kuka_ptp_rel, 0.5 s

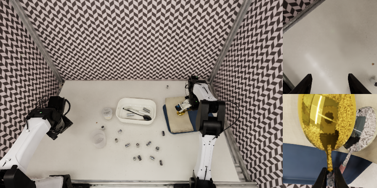R joints -5 130 108 -62 11 -112, 456 -378 38, 5 -20 -98, 96 28 -1, 11. L joints 2 73 62 -64 -18 -49, 252 364 153, 22 32 -92, 80 -60 -1, 58. Camera -111 -60 877, 64 1 -77, 0 -100 -1

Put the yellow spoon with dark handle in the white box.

R: PTP_REL {A1 8.25, A2 -0.94, A3 17.81, A4 -19.83, A5 -1.25, A6 18.05}
R: GRIP(0.0)
L: GRIP(58.8)
